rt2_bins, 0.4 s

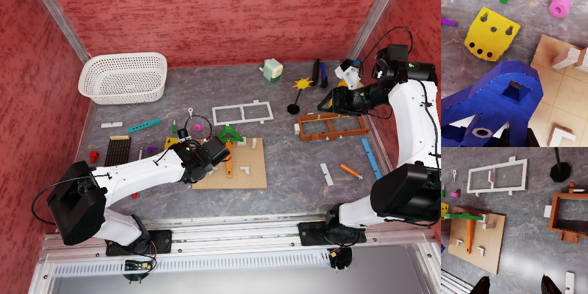R 308 -286 245, 37 44 -82, 11 -90 -43, 42. L 230 128 85, 52 16 -84, 31 -95 1, 12. Camera -133 34 831, 49 0 -87, -5 -100 -2

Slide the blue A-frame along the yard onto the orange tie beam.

0 128 128 128 128 128 128 131 125 102 137 110 88 130 255
